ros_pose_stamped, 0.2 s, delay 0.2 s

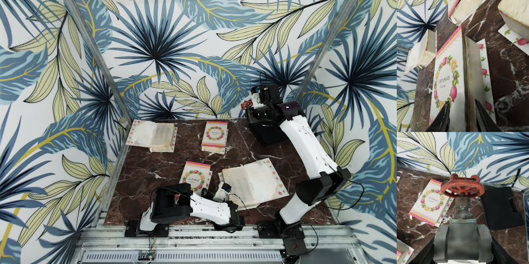R 424 -193 335, 70 9 -71, 21 -98 7, 58. L 145 29 83, 83 28 -49, -20 -67 -72, 31. Camera -140 45 879, 64 3 -77, 1 -100 -3
right_pose: {position: {x: 0.4241, y: -0.1934, z: 0.3347}, orientation: {x: -0.919, y: -0.111, z: -0.379, w: 0.006}}
right_gripper: {position: 0.0579}
left_pose: {position: {x: 0.1453, y: 0.0292, z: 0.0833}, orientation: {x: -0.818, y: 0.271, z: -0.406, w: 0.303}}
left_gripper: {position: 0.0313}

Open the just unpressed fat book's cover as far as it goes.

right_gripper: {position: 0.0173}
left_pose: {position: {x: 0.1660, y: 0.0478, z: 0.0913}, orientation: {x: -0.824, y: 0.253, z: -0.380, w: 0.335}}
left_gripper: {position: 0.0317}
